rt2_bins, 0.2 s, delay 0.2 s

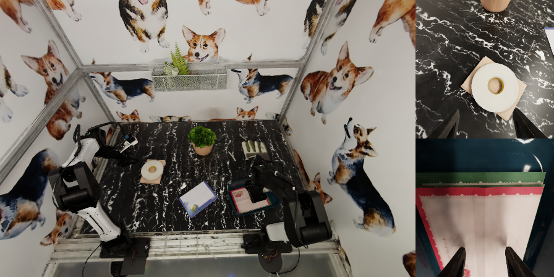R 197 -276 33, -1 -3 -100, -97 -24 2, 48. L 378 313 143, 26 -62 -74, -86 -50 10, 63. Camera -128 -49 884, 64 -1 -77, -3 -100 -1

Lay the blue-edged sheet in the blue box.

0 135 156 152 128 123 134 53 128 128 128 128 128 128 79
